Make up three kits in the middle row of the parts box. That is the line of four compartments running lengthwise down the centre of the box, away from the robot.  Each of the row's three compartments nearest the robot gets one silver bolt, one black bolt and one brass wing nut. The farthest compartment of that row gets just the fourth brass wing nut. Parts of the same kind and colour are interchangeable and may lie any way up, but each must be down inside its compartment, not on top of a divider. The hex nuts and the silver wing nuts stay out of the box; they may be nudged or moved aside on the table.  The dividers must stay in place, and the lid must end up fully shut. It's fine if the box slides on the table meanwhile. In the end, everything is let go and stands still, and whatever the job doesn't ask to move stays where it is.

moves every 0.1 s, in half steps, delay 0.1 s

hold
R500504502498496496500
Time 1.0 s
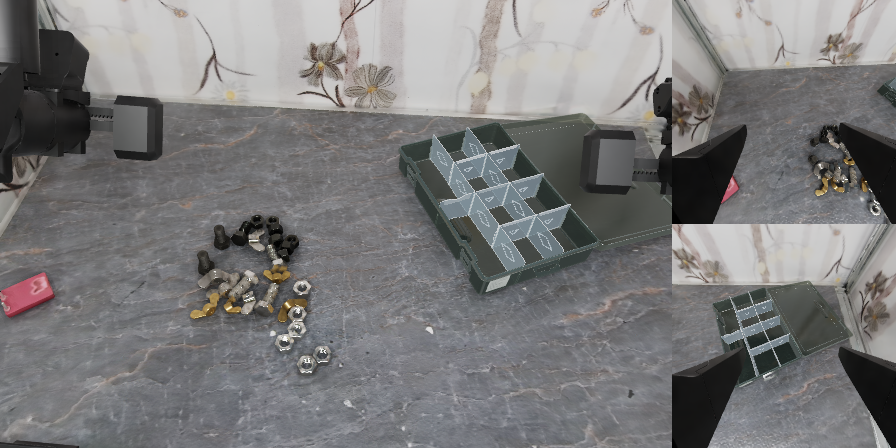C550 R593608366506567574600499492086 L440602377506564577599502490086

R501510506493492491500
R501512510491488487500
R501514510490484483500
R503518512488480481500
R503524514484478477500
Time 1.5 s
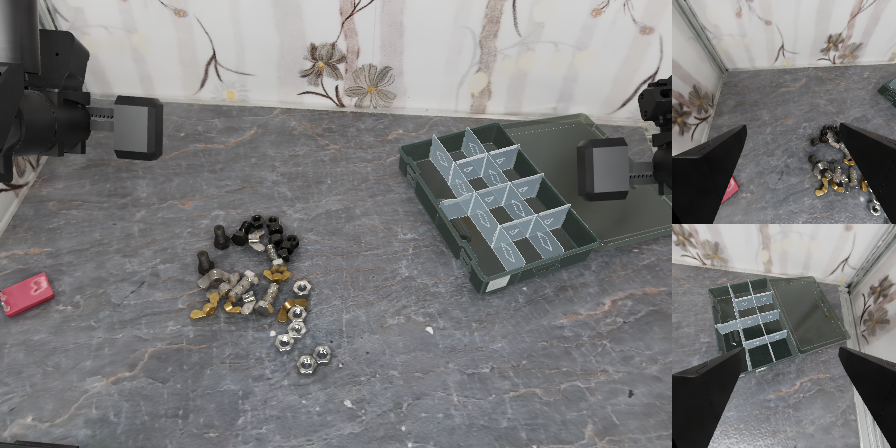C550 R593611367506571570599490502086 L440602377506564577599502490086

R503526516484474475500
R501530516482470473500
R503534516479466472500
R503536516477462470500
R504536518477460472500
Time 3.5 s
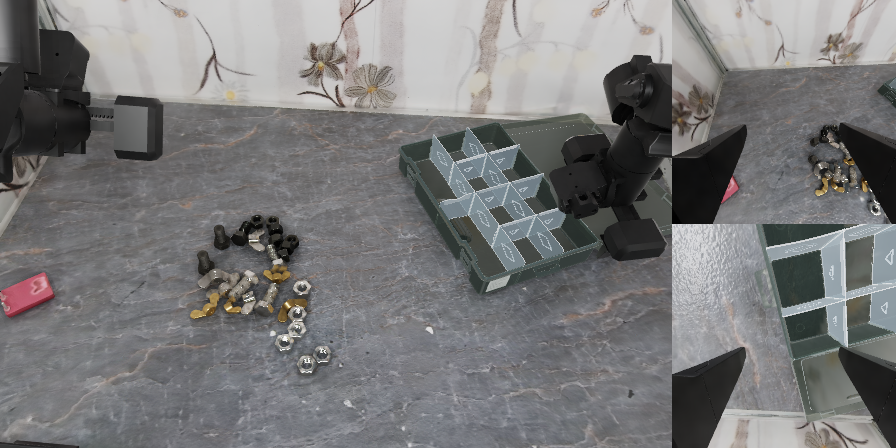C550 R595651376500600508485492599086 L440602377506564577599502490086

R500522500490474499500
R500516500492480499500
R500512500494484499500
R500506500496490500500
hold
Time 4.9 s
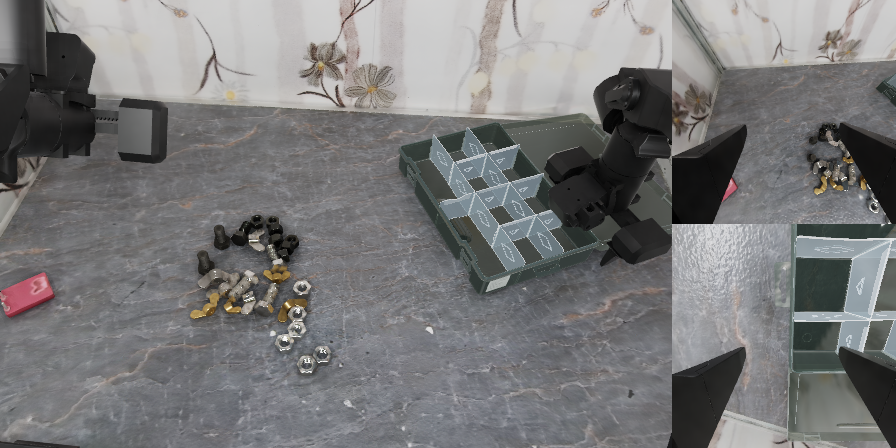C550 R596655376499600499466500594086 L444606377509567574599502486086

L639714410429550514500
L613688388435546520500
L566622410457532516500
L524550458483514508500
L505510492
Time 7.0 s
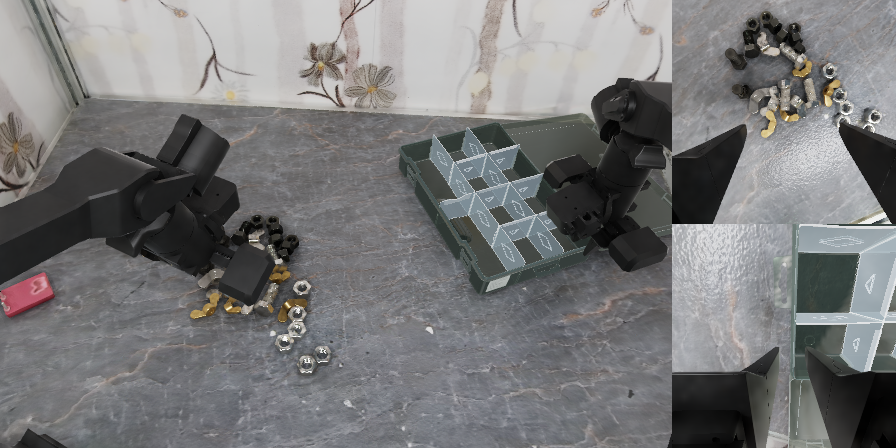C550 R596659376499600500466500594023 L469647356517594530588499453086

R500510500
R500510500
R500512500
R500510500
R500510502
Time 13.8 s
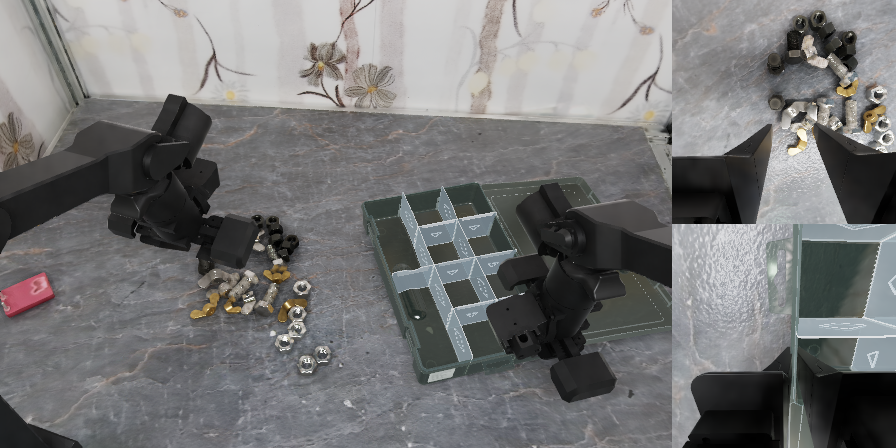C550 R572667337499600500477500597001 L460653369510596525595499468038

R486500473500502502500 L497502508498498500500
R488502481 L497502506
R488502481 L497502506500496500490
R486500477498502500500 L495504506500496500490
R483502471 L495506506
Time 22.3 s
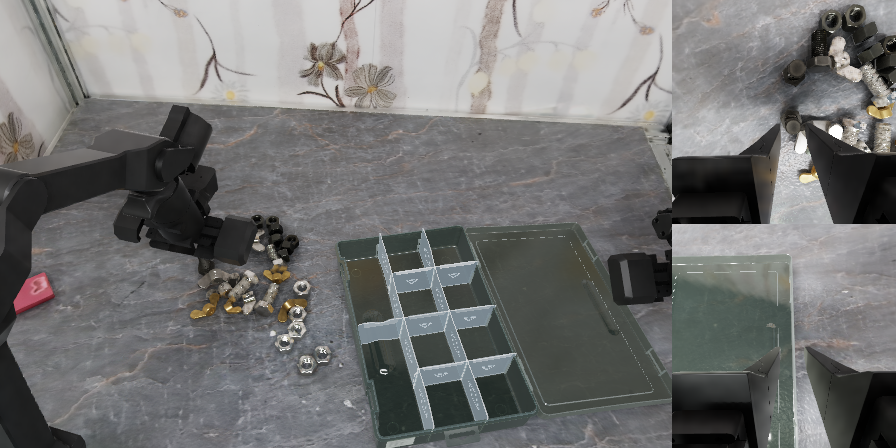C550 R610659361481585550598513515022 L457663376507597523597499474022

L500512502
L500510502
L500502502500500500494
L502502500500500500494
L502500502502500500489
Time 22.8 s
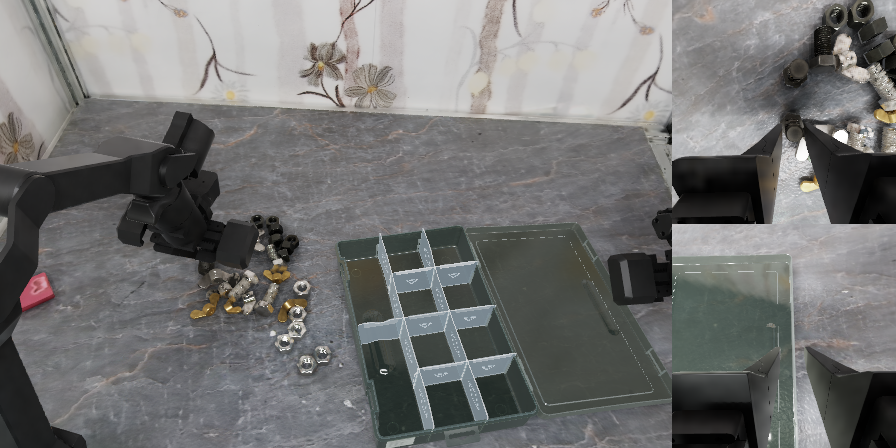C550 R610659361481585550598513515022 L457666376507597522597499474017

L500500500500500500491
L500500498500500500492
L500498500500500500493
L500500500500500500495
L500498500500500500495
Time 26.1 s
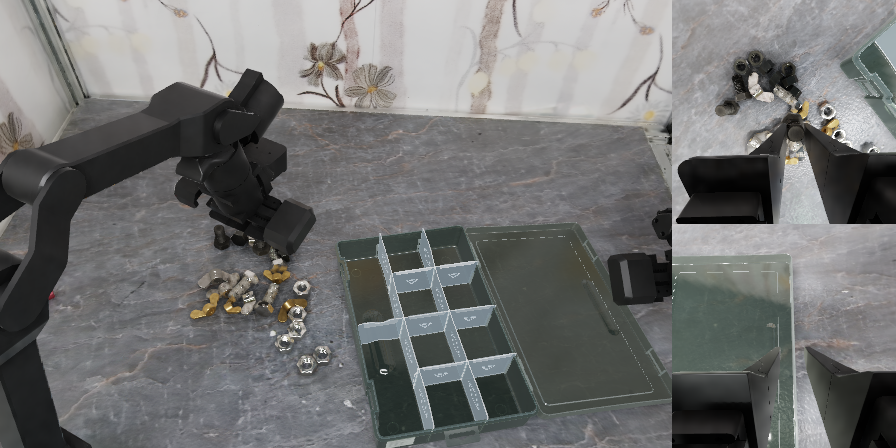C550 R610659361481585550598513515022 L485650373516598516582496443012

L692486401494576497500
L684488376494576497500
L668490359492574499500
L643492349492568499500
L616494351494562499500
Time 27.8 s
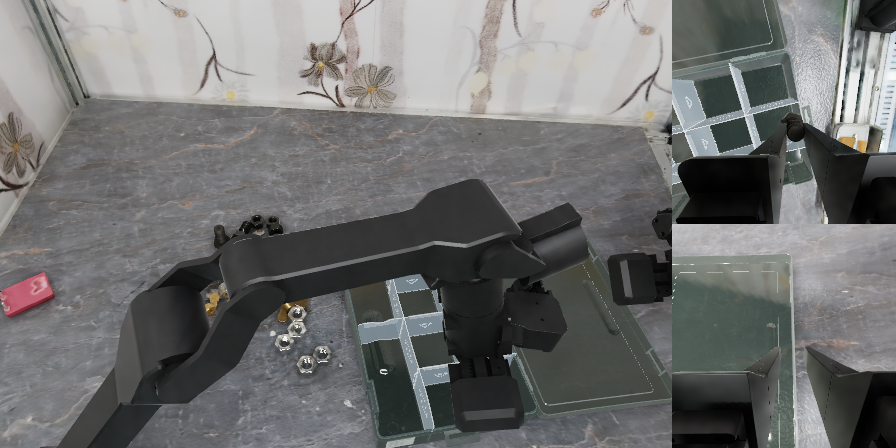C550 R610659361481585550598513515022 L546648318519597485496486401012

L502528500
L502526500
L500528500
L500528500
L500528500
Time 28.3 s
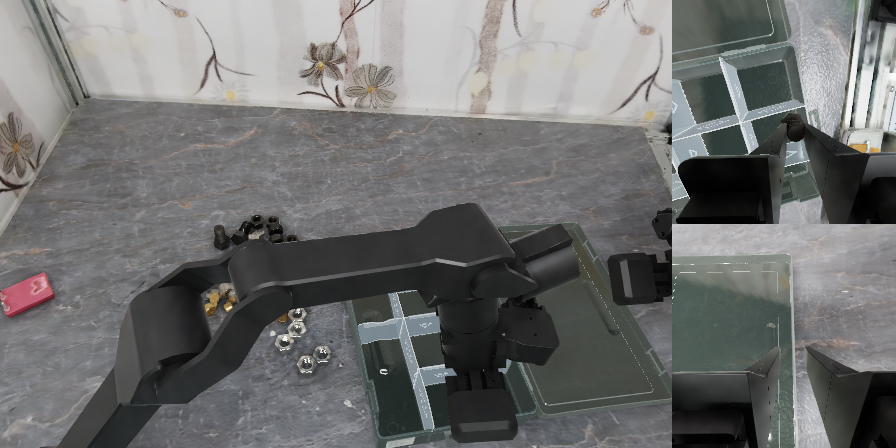C550 R610659361481585550598513515022 L546655318519597485496486401012

L502528500
L502528500
L500526500
L500526498
L500518498
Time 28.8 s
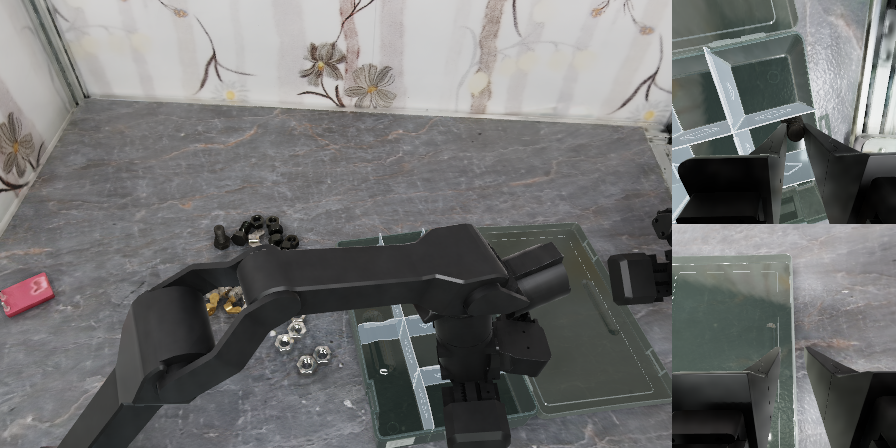C550 R610659361481585550598513515022 L546662318519597485496486401012

L500510500
L500510500
L500504502500498500514
L500502500500500500505
hold
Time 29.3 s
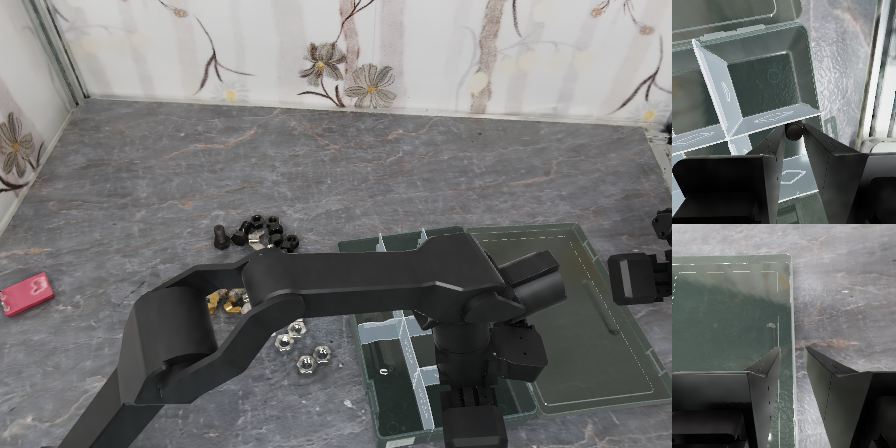C550 R610659361481585550598513515022 L546664318519597485496486401020

L500500498500500500493
hold
hold
hold
L500492500
L498480500
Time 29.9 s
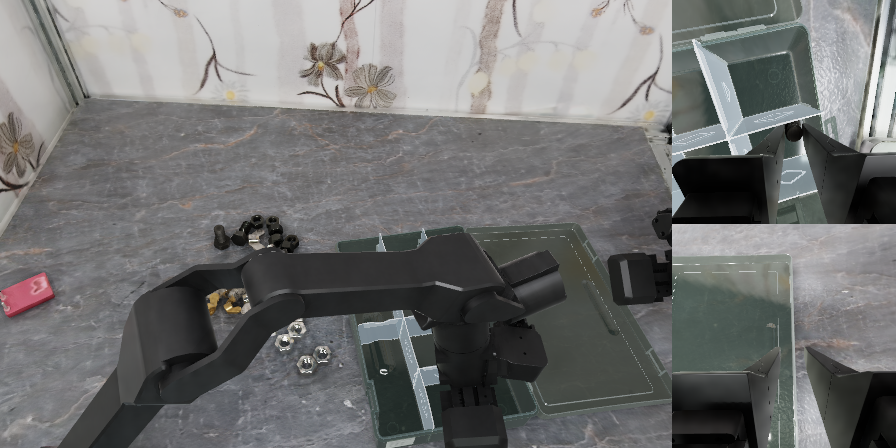C550 R610659361481585550598513515022 L546664318519597485496486401016

L500472500
L500468500
L502468500
L500468498
L500468498
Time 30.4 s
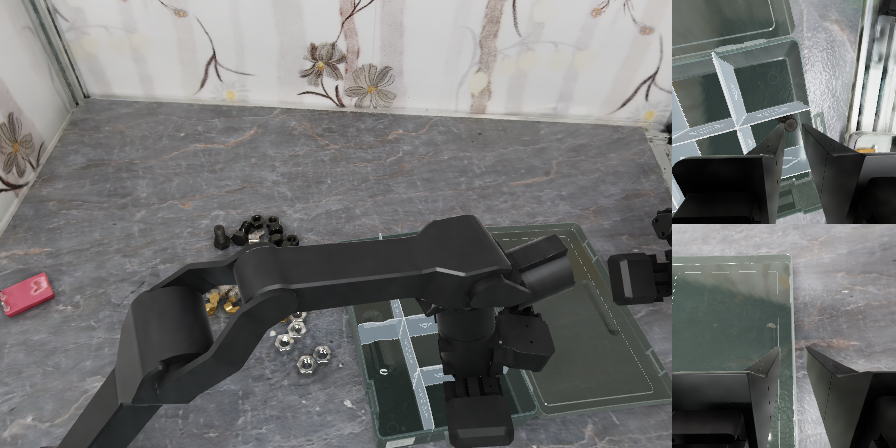C550 R610659361481585550598513515022 L546657318519597485496486401016

L500480500
L500490500
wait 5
L497500512500496500500
L484500544500486500500
L461502586502470500500
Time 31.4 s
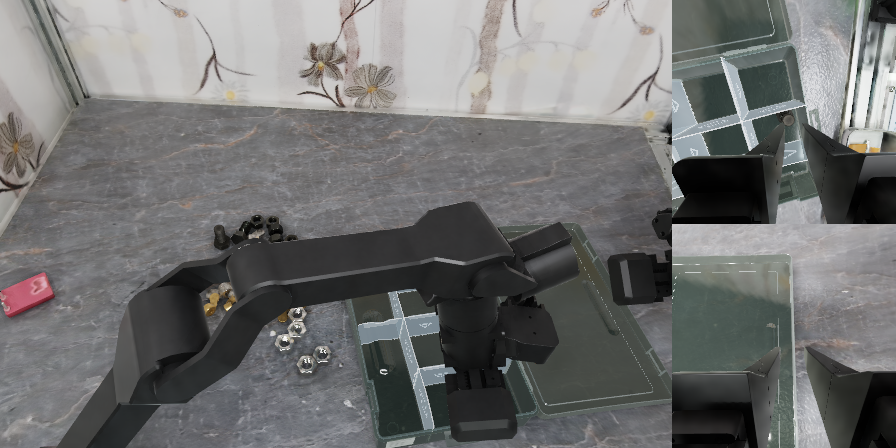C550 R610659361481585550598513515022 L546654319519597485498486401016

L437504624506454501500
L411504648506442501500
L382506663506434503500
L356506663506428503500
L334508651508426503500
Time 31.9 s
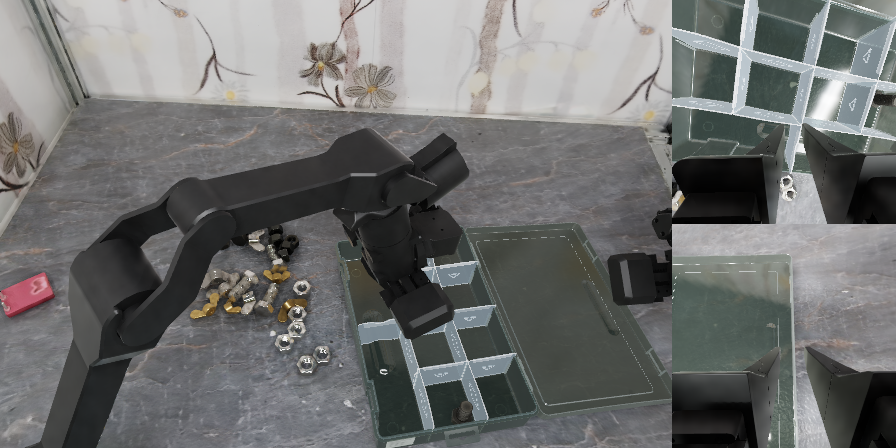C550 R610659361481585550598513515022 L525655353522598499542490410016

L321508634508424503500
L315506611508426503500
L319506584506430503500
L332506559506438503500
L361508538504450502500
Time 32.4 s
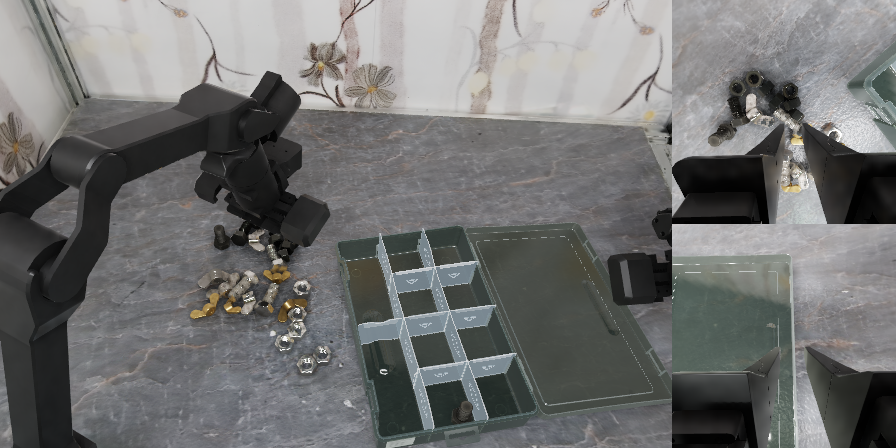C550 R610659361481585550598513515022 L480656383513598518588497452016

L392506524504462502500
L437502510502476500500
L476502502500490500500
hold
hold
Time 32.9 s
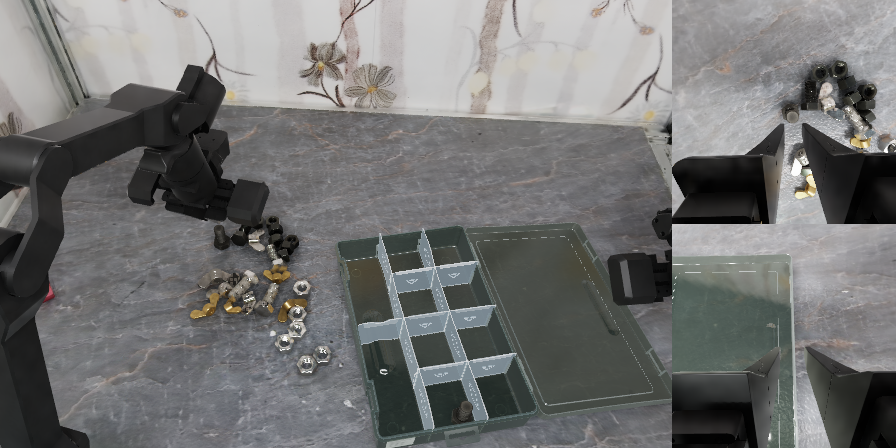C550 R610659361481585550598513515022 L461657387507597522597499474016

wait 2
L500510500500500502507
L504522500500500500507
L502526502
L502524504
L501520506
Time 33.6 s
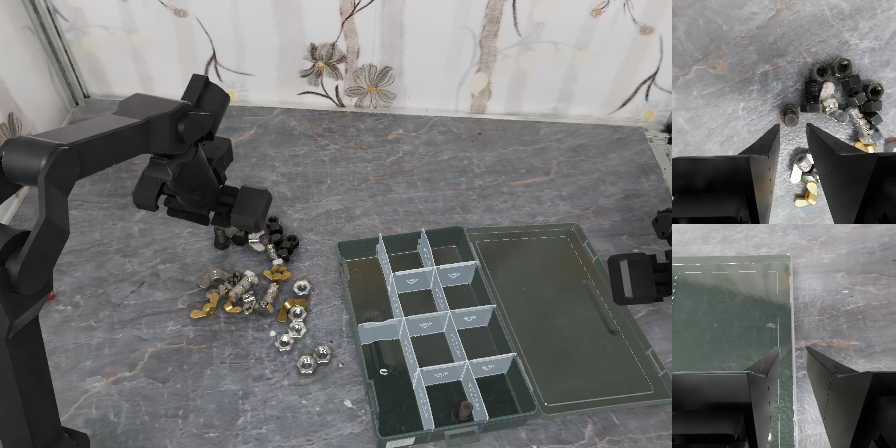C550 R610659361481585550598513515022 L462660387507597522597499474023

L500520504
L500520504
L500520504
L502514504
L502510502
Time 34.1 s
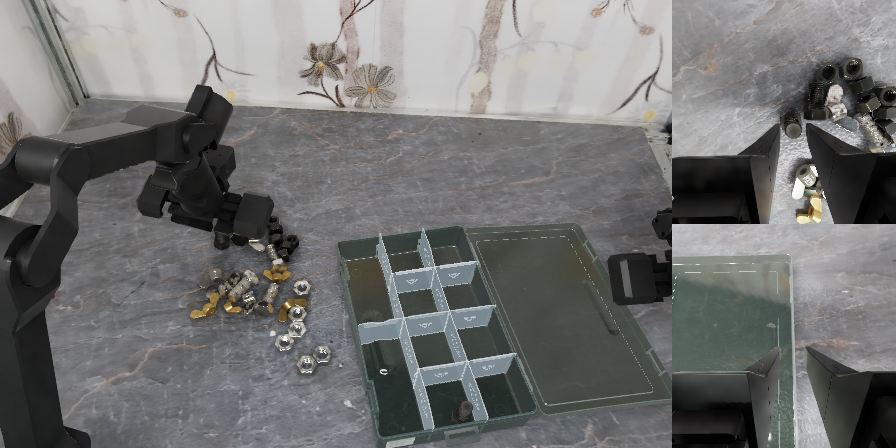C550 R610659361481585550598513515022 L462665388507597522597499474023

L500504500500502500494
L500502500500500500494
L500500500500500500490
L500500500502500500491
L500500500500500500492
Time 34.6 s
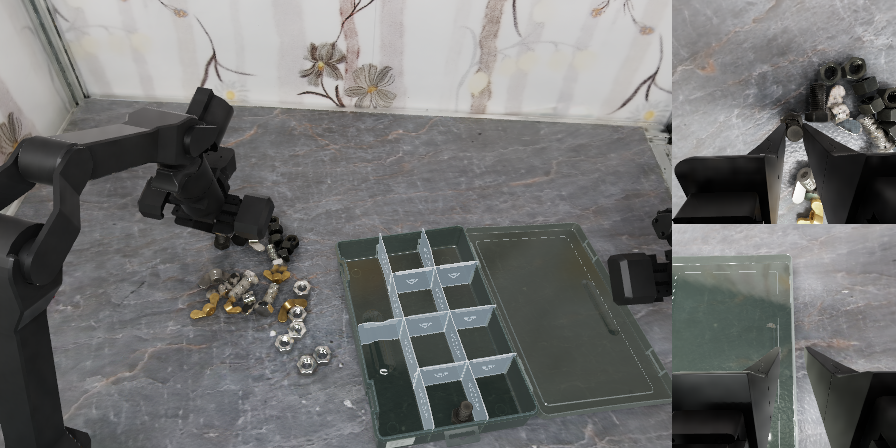C550 R610659361481585550598513515022 L462666389507597522597499474013

L500500500500500500493
L502498500500500500495
L500502500500500500495
L500490500500500500504
L500478500
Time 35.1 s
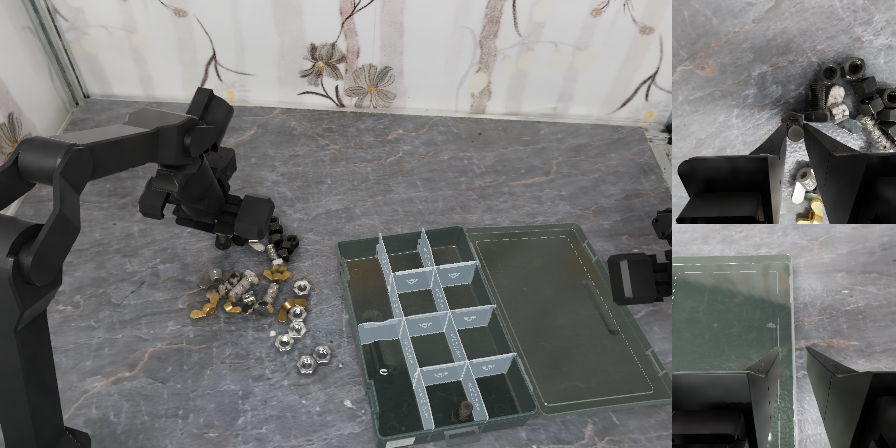C550 R610659361481585550598513515022 L462666388507597522597499474012

L500470502
L498468502
L500468500
L500478500
L500478500
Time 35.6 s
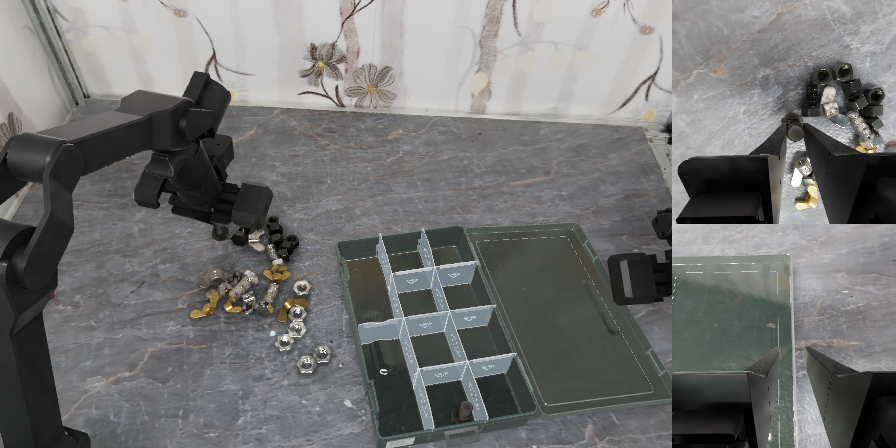C550 R610659361481585550598513515022 L462659388507597522597499474012

L500474500
L500468500
L500466500
L500468502
L502480502
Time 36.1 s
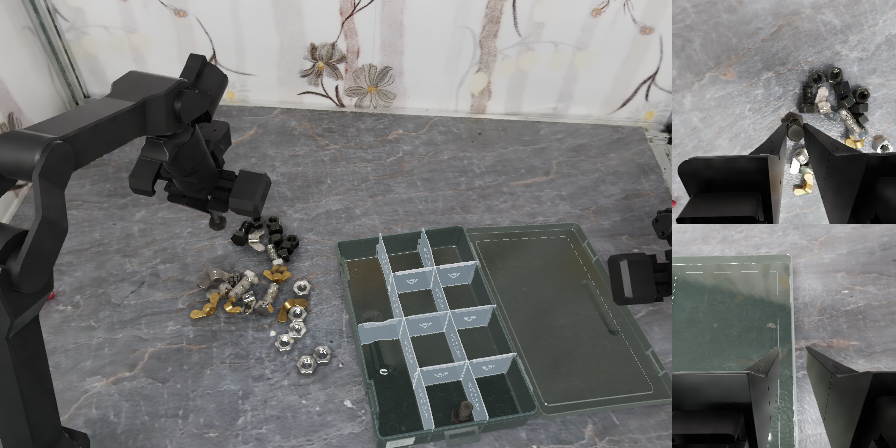C550 R610659361481585550598513515022 L462653388507597522597499474012

L502492500
hold
hold
hold
L512496501502504500500
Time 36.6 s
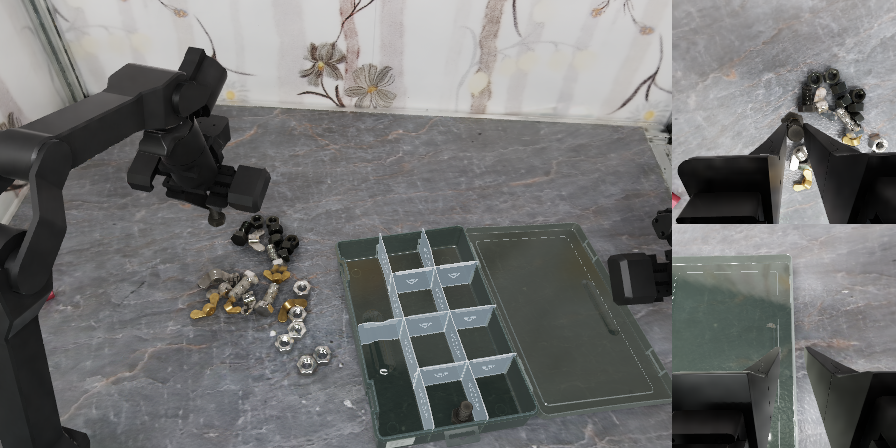C550 R610659361481585550598513515022 L462651388507597522597499474012

L546494498500514502500
L592490492500528504500
L633488480501540506500
L665488459501550508500
L685484438503556508500
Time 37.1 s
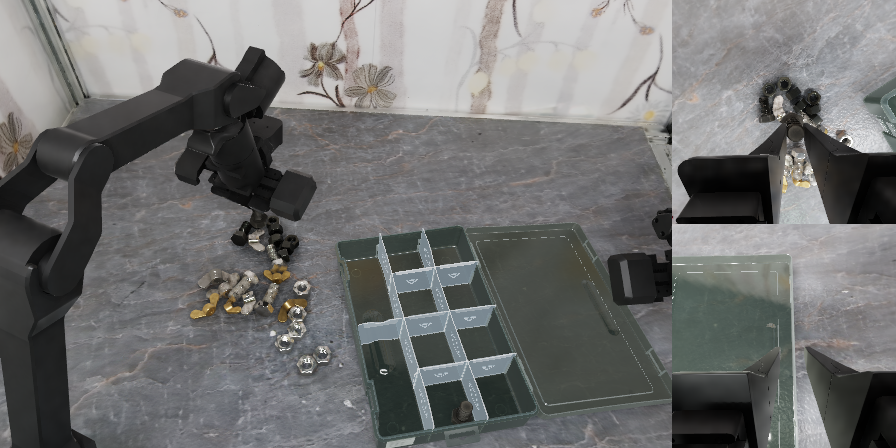C550 R610659361481585550598513515022 L482650385509597521589501454012

L695486411503562508500
L685488389503562510500
L670490373503560510500
L647492369503554508500
L618496375505546506500
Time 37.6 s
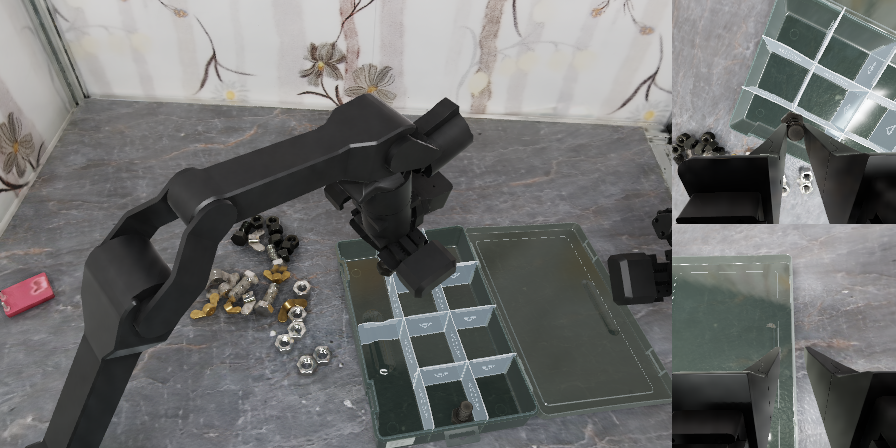C550 R610659361481585550598513515022 L528647359512598517554508416012

L580496401502534504500
L545498440502520502500
L516498479502508502500
hold
hold
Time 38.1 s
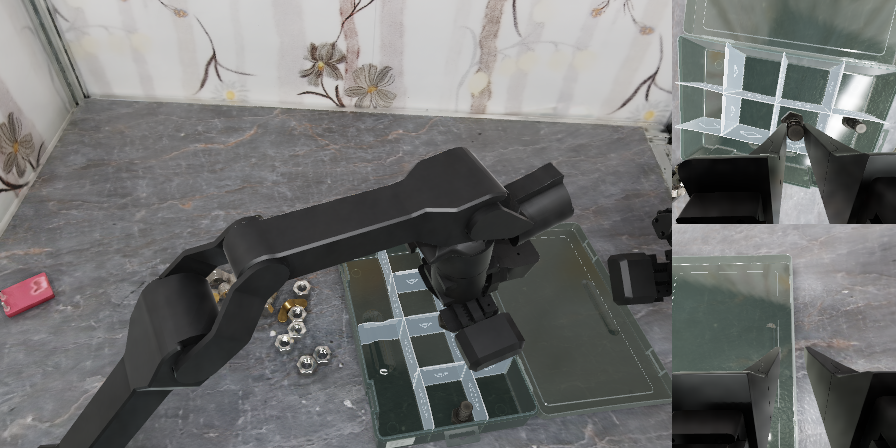C550 R610659361481585550598513515022 L542647342513598516534510407012

hold
hold
L498512500
L498522502
L498528502
L500528502
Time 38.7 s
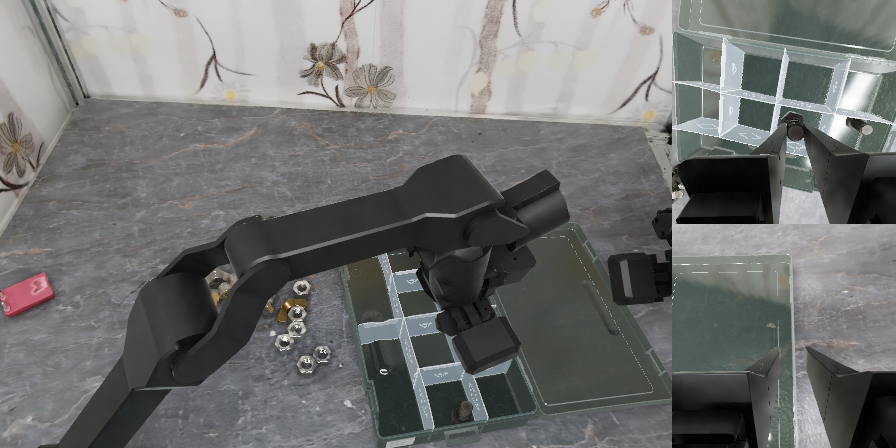C550 R610659361481585550598513515022 L542650342512598516534511407012

L498528500
L498526502
L500528500
L500528502
L502528498
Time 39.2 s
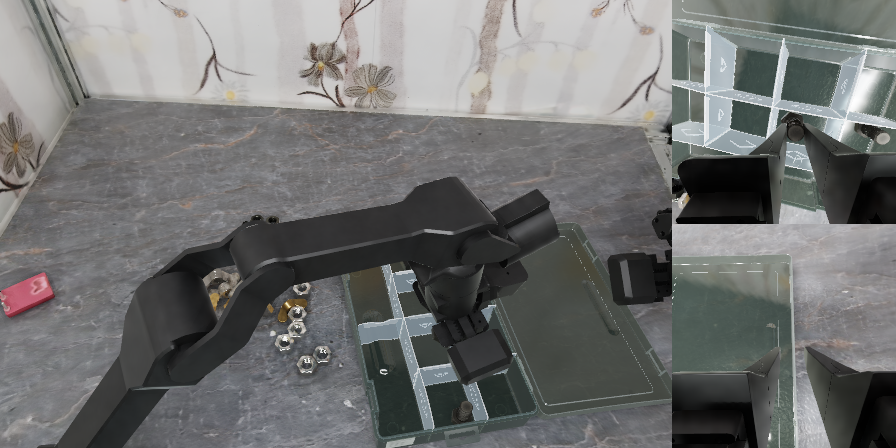C550 R610659361481585550598513515022 L542656342512598516534511407012

L502526500
L500528500
L500528500
L500518500
L500512500
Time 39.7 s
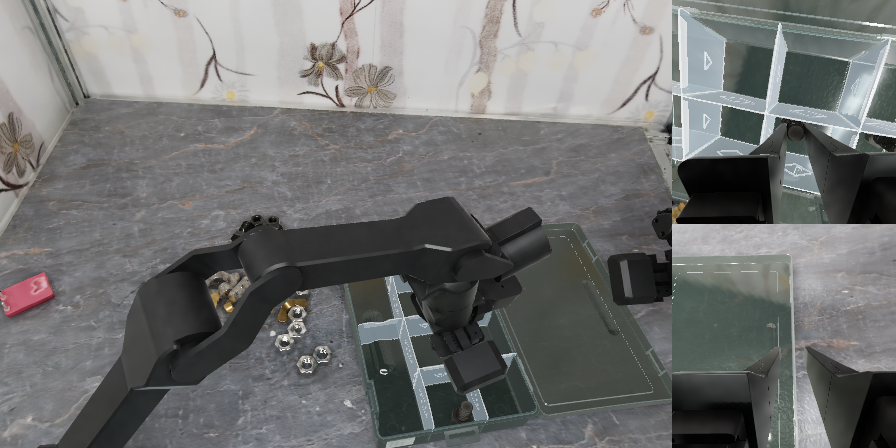C550 R610659361481585550598514515022 L542663342513598516534511407012

L498508500498500500514
L500502500500500500505
hold
L500500500500500500493
hold
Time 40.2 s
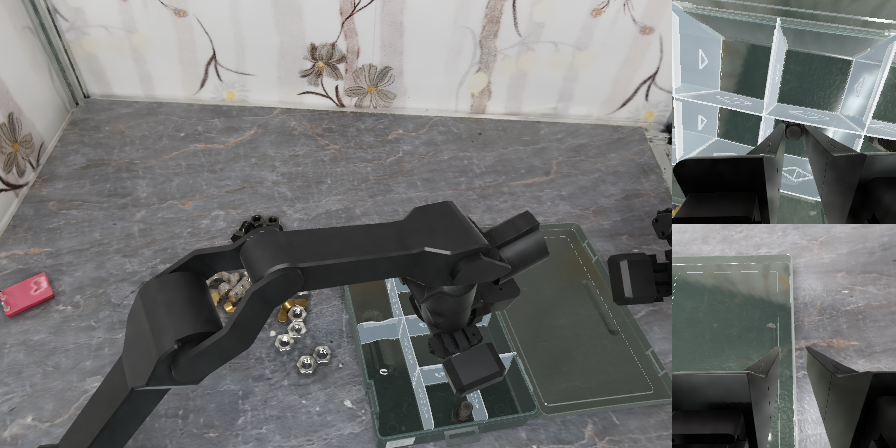C550 R610659361481585550598514515022 L542664342513598516534511407015

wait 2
L500490500
L498480498
L500472500
L500470500
L500468500
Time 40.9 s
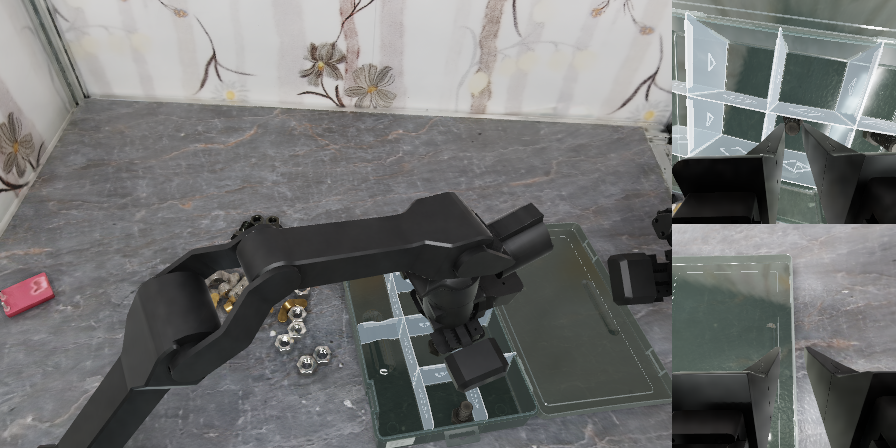C550 R610659361481585550598514515022 L542660342512598516534511407016

L498470500
L498468498
L500474500
L500488500
hold
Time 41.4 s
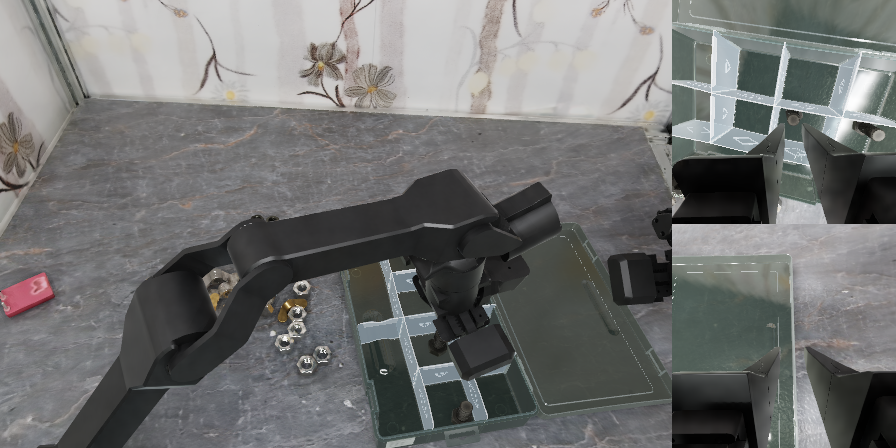C550 R610659361481585550598514515022 L542653342513598516535511407016

hold
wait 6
L489500509500498500500
L460502530498492502500
L420504555496486504500
L382506575493480507500
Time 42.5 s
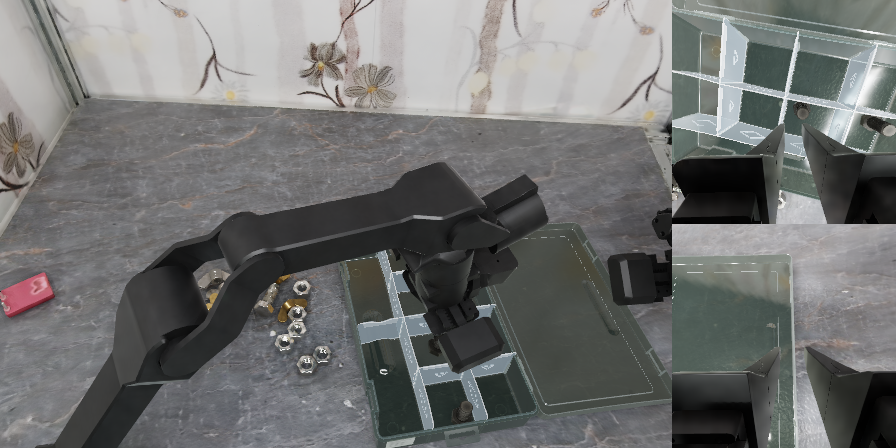C550 R610659361481585550598513515022 L534654347510598515539510408016

L348510579491476507500
L325516567489472507500
L311520547489470507500
L307522523488470505500
L319526500486472503500
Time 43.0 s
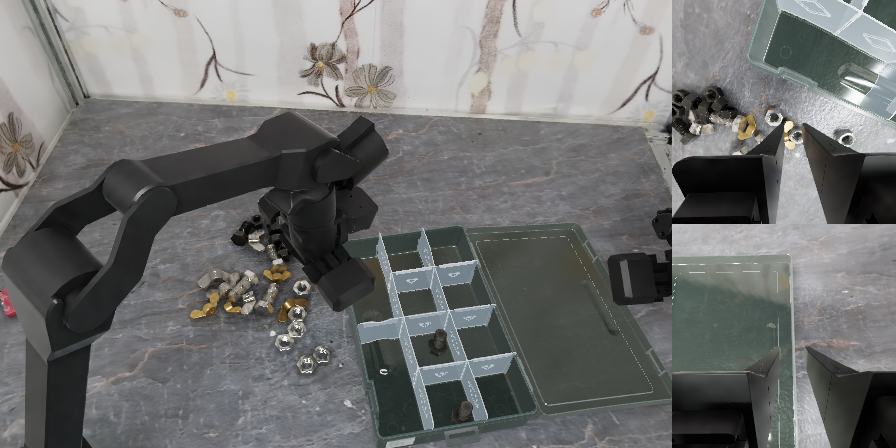C550 R610659361481585550598513515022 L495657362502600508558506418016

L342526482488474501500
L373522471490478501500
L407518470492482501500
L446512479496490500500
L481504492
